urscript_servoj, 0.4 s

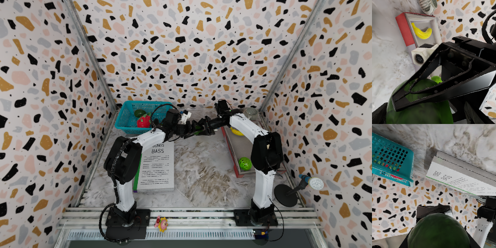R joints 18 118 99 -46 -53 98, 403 -28 173, 0 84 -54, -92 -22 -33, 48. L joints -27 109 75 2 44 -48, 394 -33 183, 22 -90 -37, -23 -42 88, 85. Camera -136 54 862, 65 -2 -76, 0 -100 2
servoj([0.3165, 2.0539, 1.7299, -0.7968, -0.9222, 1.7108]) # right
rq_move(138) # right
servoj([-0.4758, 1.8958, 1.3034, 0.0387, 0.7744, -0.8424]) # left
rq_move(49) # left

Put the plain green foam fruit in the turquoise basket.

servoj([0.3165, 2.0539, 1.7300, -0.8060, -0.9222, 1.7079]) # right
rq_move(146) # right
servoj([-0.4776, 1.9236, 1.3133, 0.0745, 0.7538, -0.8490]) # left
rq_move(74) # left
